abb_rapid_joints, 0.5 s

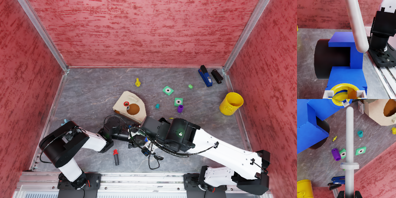R joints 67 78 86 -81 30 -72, 179 -96 265, 55 2 -83, 59 70 40, 8. L joints -40 101 25 63 57 7, 175 -29 124, -14 -98 -13, -99 13 8, 36. Camera -83 -38 924, 52 1 -85, 1 -100 -1
T_ROB_R: MoveAbsJ [67.2,77.9,85.9,-81.3,29.6,-72.3], vmax, fine, tool0;
T_ROB_R: g_MoveTo 8.1;
T_ROB_L: MoveAbsJ [-39.7,101.3,25.4,62.7,57.2,6.5], vmax, fine, tool0;
T_ROB_L: g_MoveTo 35.9;

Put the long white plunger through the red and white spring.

T_ROB_R: MoveAbsJ [77.3,79.2,81.2,-77.4,46.4,-84.8], vmax, fine, tool0;
T_ROB_R: g_MoveTo 0.0;
T_ROB_L: g_MoveTo 0.0;
